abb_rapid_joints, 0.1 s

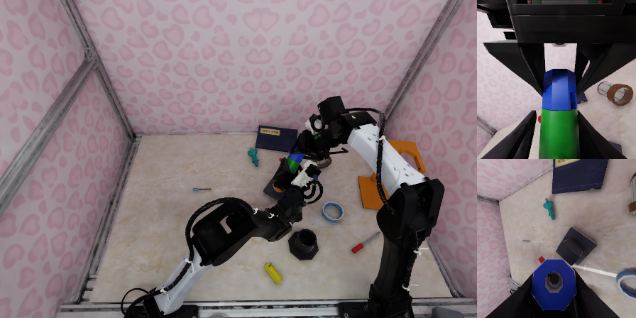R joints 15 116 115 -64 -22 27, 449 -122 212, 29 47 -83, -6 -86 -51, 44. L joints -57 132 78 65 -50 39, 424 -98 185, 99 -10 10, -4 -86 -50, 55. Camera -108 85 871, 63 -1 -78, -1 -100 0
T_ROB_R: MoveAbsJ [14.5,115.6,114.9,-63.5,-22.3,27.2], vmax, fine, tool0;
T_ROB_R: g_MoveTo 43.9;
T_ROB_L: MoveAbsJ [-56.5,132.3,77.7,65.2,-49.9,38.6], vmax, fine, tool0;
T_ROB_L: g_MoveTo 55.2;

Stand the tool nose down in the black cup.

T_ROB_R: MoveAbsJ [14.5,115.3,115.3,-63.4,-22.8,27.2], vmax, fine, tool0;
T_ROB_R: g_MoveTo 0.0;
T_ROB_L: MoveAbsJ [-56.7,132.0,77.4,63.9,-50.4,38.6], vmax, fine, tool0;
T_ROB_L: g_MoveTo 54.8;
